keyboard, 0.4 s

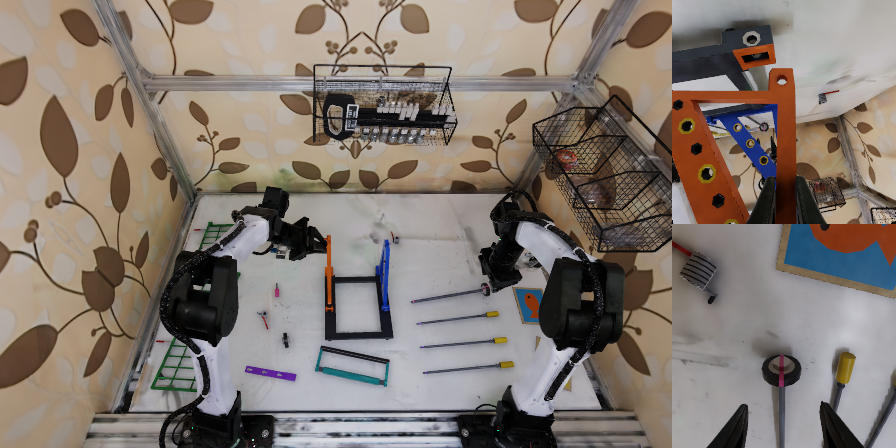R 414 824 477, 7 100 1, 14 0 -99, 49. L -35 758 541, 76 63 13, -1 -18 98, 13. Camera 898, 0 77 63, 100 0 0

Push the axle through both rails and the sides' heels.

R> d3 f36 w3 L> a1 f10 s6 i1 x13
